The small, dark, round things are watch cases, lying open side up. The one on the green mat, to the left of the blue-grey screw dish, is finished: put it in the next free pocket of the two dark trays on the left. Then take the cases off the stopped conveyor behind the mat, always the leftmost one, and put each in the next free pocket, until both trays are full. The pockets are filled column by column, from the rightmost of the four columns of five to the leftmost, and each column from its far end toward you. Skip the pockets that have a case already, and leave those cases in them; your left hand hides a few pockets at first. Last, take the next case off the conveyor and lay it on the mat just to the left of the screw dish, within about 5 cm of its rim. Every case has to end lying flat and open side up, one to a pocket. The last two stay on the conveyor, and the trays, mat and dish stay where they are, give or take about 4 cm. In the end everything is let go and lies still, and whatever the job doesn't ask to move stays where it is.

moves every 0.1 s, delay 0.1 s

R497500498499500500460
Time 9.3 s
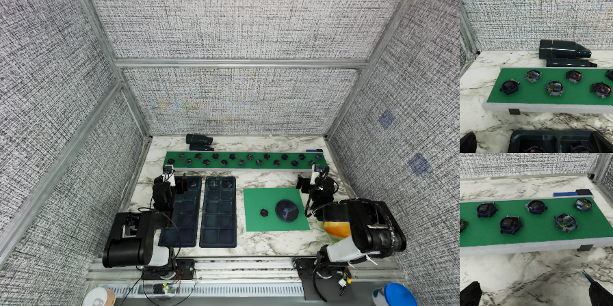C550 R601703381508540591600500491093 L437692376492524597600503507093

R494500496497500500460
R477501485491502501478
R464499475486504502500
R449498462478507503500
R446503454471511503500
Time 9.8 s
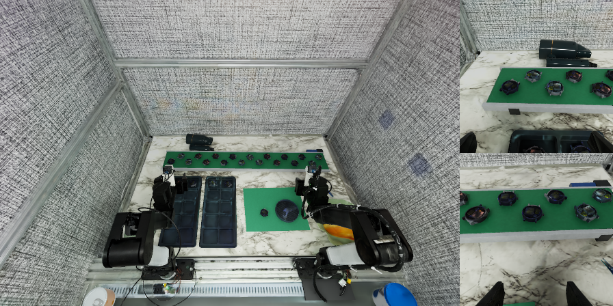C550 R586702375502548587600502496053 L437692376492524597600503507093

R445510446465514502500
R449518437460516501500
R455522432458518499500
R458522430459519498500
R464519435463518497500
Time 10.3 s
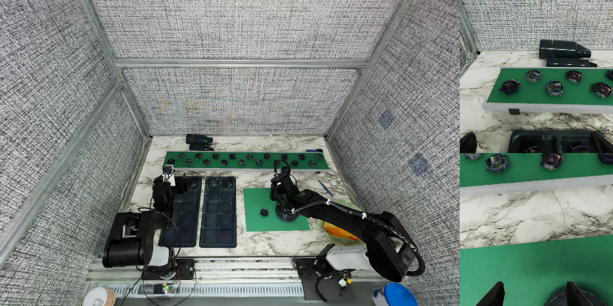C550 R553702357499580560599507492053 L437692376492524597600503507093

R469515441467517498500
R484518455476514498500
R494521467483511498500
R505524478489508497500
R506525488493505497500
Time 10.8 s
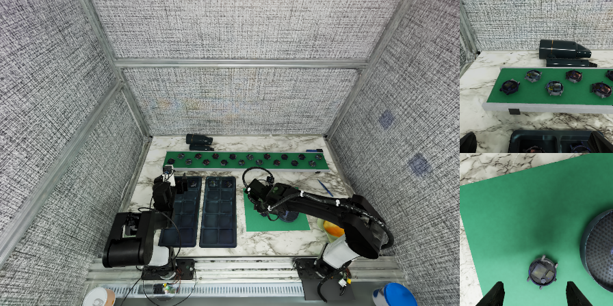C550 R542708342505593536598503478053 L437692376492524597600503507093

R507520492496503497500
R506516495498502497500
R504509497
R504505498
R505504497
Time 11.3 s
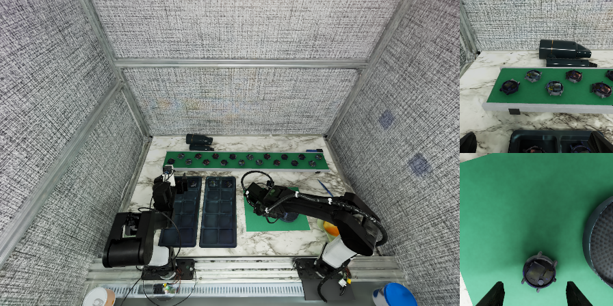C550 R542712341506594533597503476053 L437692376492524597600503507093

R506505496499500497500
R506505496498500497500
R506504496498500497500
R505503497499500497500
R505503497
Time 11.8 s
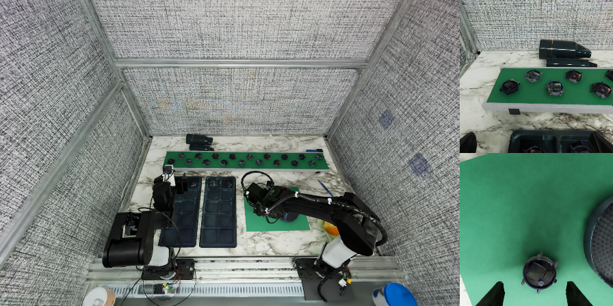C550 R542713341506594533597502476053 L437692376492524597600503507093

R505502498
R504501498
R502500500
hold
hold
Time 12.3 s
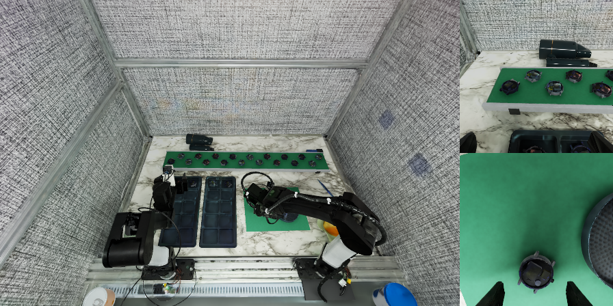C550 R543713340507594532597501476053 L437692376492524597600503507093

hold
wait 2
R501500503
R501502505
R501507504
R501512504
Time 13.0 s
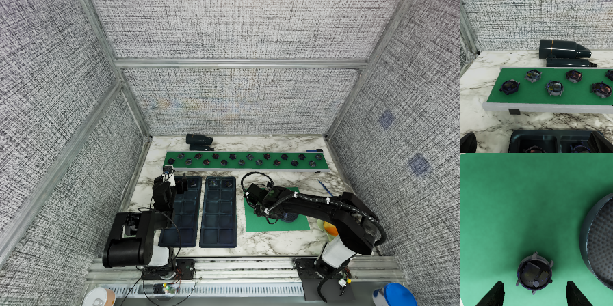C550 R543714340508594532597500476053 L437692376492524597600503507093

R500516503
R499518504
R497514505
R496510506502500503500
R495504506502500503500
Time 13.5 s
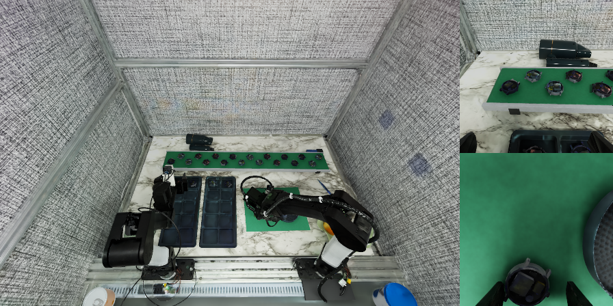C550 R544720340510595531597498476053 L437692376492524597600503507093

R496501506502500503500
R497500505
R498500504
R499500504
R499500503
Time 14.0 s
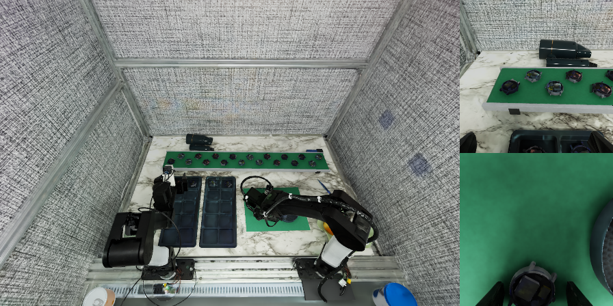C550 R544721340509594532597499476053 L437692376492524597600503507093

R499500503
R499500502
hold
hold
hold
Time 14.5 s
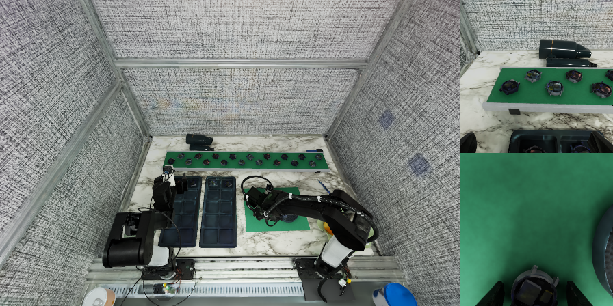C550 R543721341508594533597500476053 L437692376492524597600503507093

hold
R500500500500500500473
R500500500500500500473
R500500500499500500486
R500500500499500500491
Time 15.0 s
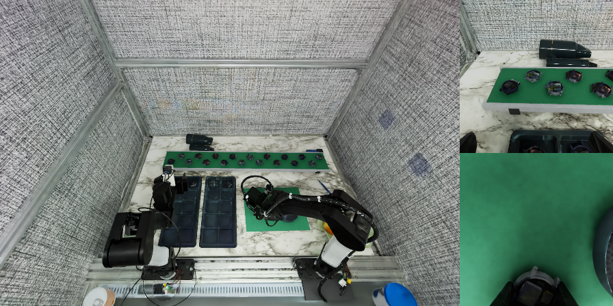C550 R543721341508594533597500476036 L437692376492524597600503507093

R500500499499500500491
R499500499499500500491
R499496499
R499492499
R498480499
R497468501
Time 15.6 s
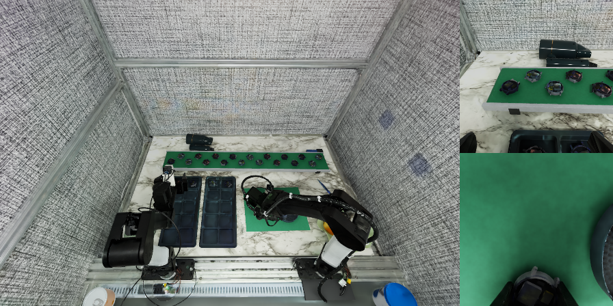C550 R544720341509594532597499476036 L437692376492524597600503507093

R495457502
R495452502501499502490
R489460504501493501490
R484470505500488500490
R471483511499479499490
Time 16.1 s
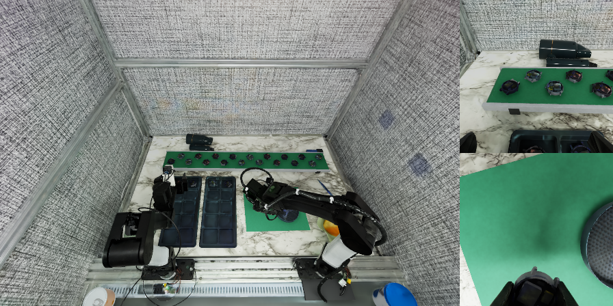C550 R541707343506594534598501480036 L437692376492524597600503507093

R460490516499472499490
R450496521499466499490
R445498522499463500490
R440496524500461502490
R437494525500460503490
